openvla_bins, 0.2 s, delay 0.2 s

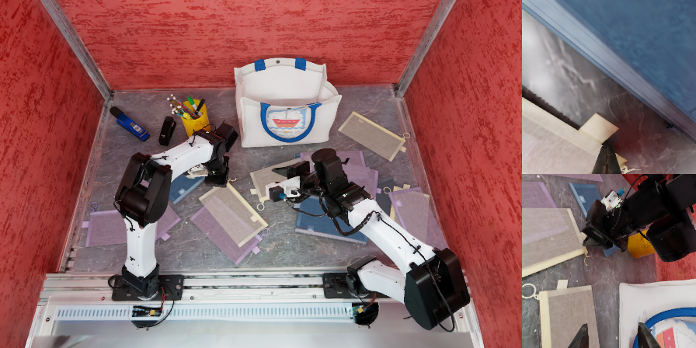R 46 9 899, -75 -15 64, -9 -94 -32, 37. L -137 26 1078, 1 45 89, 9 -89 45, 0. Camera 982, -1 -47 -88

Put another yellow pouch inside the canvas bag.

121 145 129 139 130 123 103 128 128 128 128 128 128 0
